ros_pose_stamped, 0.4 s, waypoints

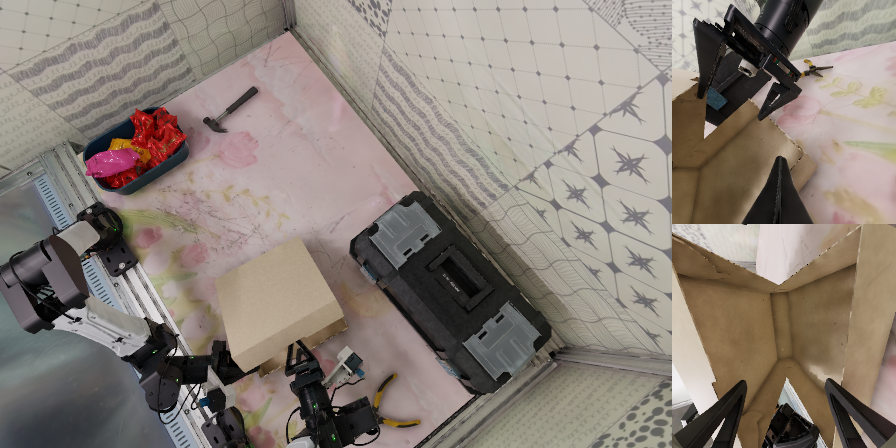R 242 -202 103, 24 91 -35, -11 -33 -94, 84. L 136 -175 66, 77 -57 -28, -63 -62 -47, 0. Camera 329 -209 938, 16 21 -96, 80 -60 1
right_pose: {position: {x: 0.2416, y: -0.2021, z: 0.1026}, orientation: {x: -0.812, y: 0.117, z: -0.067, w: 0.567}}
right_gripper: {position: 0.0837}
left_pose: {position: {x: 0.1359, y: -0.1753, z: 0.0662}, orientation: {x: 0.673, y: -0.435, z: 0.597, w: 0.036}}
left_gripper: {position: 0.0000}

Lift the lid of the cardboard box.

right_pose: {position: {x: 0.2478, y: -0.2036, z: 0.0998}, orientation: {x: -0.819, y: 0.115, z: -0.074, w: 0.558}}
right_gripper: {position: 0.0842}
left_pose: {position: {x: 0.1392, y: -0.1694, z: 0.0711}, orientation: {x: 0.670, y: -0.436, z: 0.600, w: 0.020}}
left_gripper: {position: 0.0003}
